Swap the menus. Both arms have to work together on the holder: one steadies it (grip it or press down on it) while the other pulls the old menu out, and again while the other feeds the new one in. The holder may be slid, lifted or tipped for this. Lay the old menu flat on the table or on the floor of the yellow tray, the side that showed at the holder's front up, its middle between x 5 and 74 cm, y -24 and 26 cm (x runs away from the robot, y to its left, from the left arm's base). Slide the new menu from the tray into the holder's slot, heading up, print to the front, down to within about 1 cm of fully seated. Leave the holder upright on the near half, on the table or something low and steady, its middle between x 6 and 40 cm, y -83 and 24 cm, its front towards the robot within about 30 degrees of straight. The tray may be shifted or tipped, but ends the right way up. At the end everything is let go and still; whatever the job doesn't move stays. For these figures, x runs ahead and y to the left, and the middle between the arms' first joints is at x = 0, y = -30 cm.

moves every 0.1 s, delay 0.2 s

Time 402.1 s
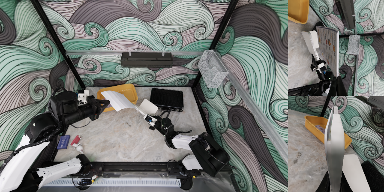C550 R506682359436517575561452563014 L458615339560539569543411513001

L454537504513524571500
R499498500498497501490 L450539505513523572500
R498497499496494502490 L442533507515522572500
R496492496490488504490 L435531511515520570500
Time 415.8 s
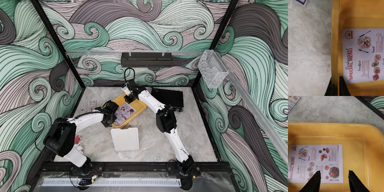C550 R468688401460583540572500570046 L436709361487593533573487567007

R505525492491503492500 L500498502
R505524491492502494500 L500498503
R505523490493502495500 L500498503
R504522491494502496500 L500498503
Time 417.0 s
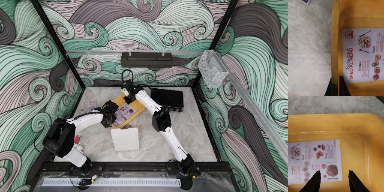C550 R468694401469588535575499567046 L436709360487594532573487568007

R500498501 L500498502
R500498501 L500498502
R500498501
R499498501
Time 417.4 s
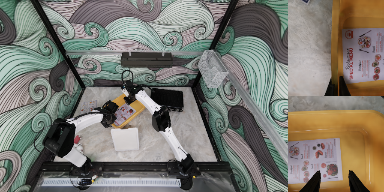C550 R469695401470589534575499566046 L436709360487594532573487568007

R500498501
R500498501
hold
hold
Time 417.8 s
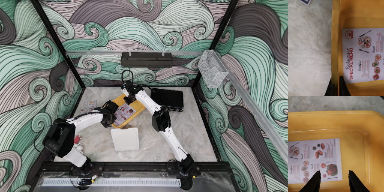C550 R469695401470589535575499566046 L436709360486594532573488567007

L501500500500500499540
L501500500500500499540
L501500500500500499527
hold
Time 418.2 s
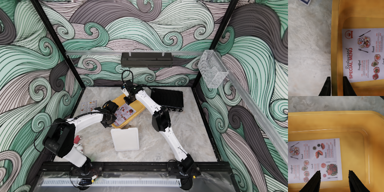C550 R469695401470589535575499566046 L436709360486594533573487567045

L501502499
L501502499
R500502500 L501496497
R500505500 L502491496
R500512500 L500481494500501495500
R499513501 L497474493501502490500
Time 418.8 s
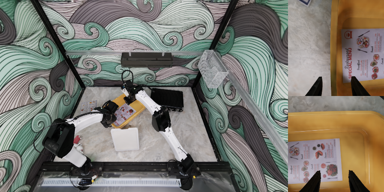C550 R469697401470589534575499566046 L436708360486594533573487567045

R498514502503499502500 L490471494502504481500
R497512503504499503500 L484472496502506473500
R496506505505499504500 L483485498501508468500
R493499508507499505500 L489499499500512466500
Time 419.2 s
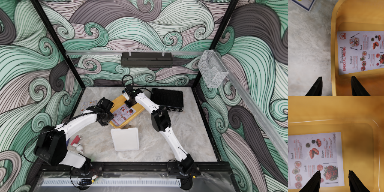C550 R470708399473591530575500566046 L434698360498592538570474566045

R493491508507500505500 L501510502499514470500
R494488507506500505500 L510513505501514474500
R495482506505499504500 L517514507502512482500
R495480505505499504500 L518517505501509488500
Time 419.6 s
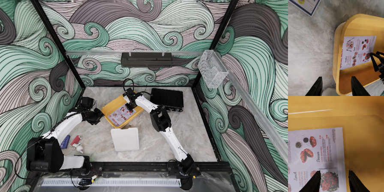C550 R470716399473591531575500566046 L425694362527588540560452564045

R497479504504500503500 L514513504501506493500
R498480503504500503500 L509510503500504495500
R498481502503500502500 L507508501500503496500
R498481501503499502500 L505509499499502497500
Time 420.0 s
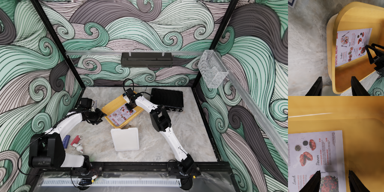C550 R469716400471590533575500566046 L428696363536584539560447559045

R498482501503499502500 L505509499499502497500
R499487501 L505509498498502498500
R500494500 L504508498498501498500
R500503499 L503505499
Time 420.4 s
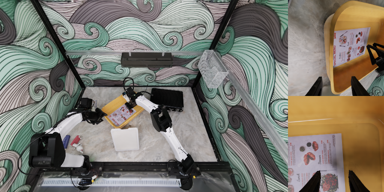C550 R469710401469588536575499567046 L429697363538584539560446559045

R501508499 L501503499
R501507499
R501507499
R501507499
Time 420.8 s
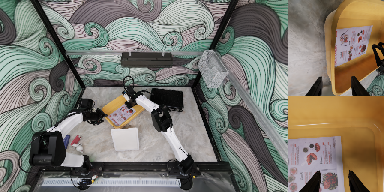C550 R469709401469588536574499567046 L429698363539584538560445559045

R501507499
R501507499
R501507499
R501507499
R500512498499501499460 L500500500500501500500
R499517498499501499460 L501500501
R497525498499500500476 L502500501500502500500
